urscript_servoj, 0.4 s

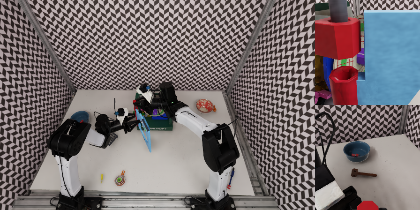R joints 28 107 84 4 -44 -15, 412 53 258, 26 93 -26, 96 -27 -1, 16. L joints -15 118 44 75 50 -1, 401 62 137, 41 -91 1, -91 -41 1, 41. Camera -109 -52 870, 64 0 -77, 0 -100 0
servoj([0.4969, 1.8759, 1.4582, 0.0675, -0.7640, -0.2549]) # right
rq_move(213) # right
servoj([-0.2637, 2.0528, 0.7670, 1.3074, 0.8803, -0.0119]) # left
rq_move(143) # left

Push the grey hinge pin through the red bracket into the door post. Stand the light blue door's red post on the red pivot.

servoj([0.4961, 1.8956, 1.4428, 0.0259, -0.7533, -0.2617]) # right
rq_move(220) # right
rq_move(255) # left
